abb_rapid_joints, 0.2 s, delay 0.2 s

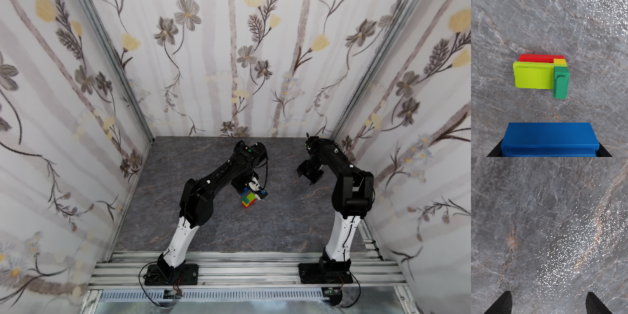R joints 0 118 99 -71 0 49, 395 -302 86, -1 0 -100, -76 -65 1, 59. L joints -42 128 125 -86 1 94, 325 12 128, 1 0 -100, -68 73 -1, 63. Camera -125 67 899, 63 -2 -77, -1 -100 1
T_ROB_R: MoveAbsJ [-0.2,117.6,98.9,-71.1,-0.3,49.4], vmax, fine, tool0;
T_ROB_R: g_MoveTo 59.3;
T_ROB_L: MoveAbsJ [-42.1,128.3,124.9,-85.6,1.2,94.2], vmax, fine, tool0;
T_ROB_L: g_MoveTo 63.0;

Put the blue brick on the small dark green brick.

T_ROB_R: g_MoveTo 59.8;
T_ROB_L: MoveAbsJ [-44.2,133.5,132.0,-89.2,1.8,93.9], vmax, fine, tool0;
T_ROB_L: g_MoveTo 51.7;
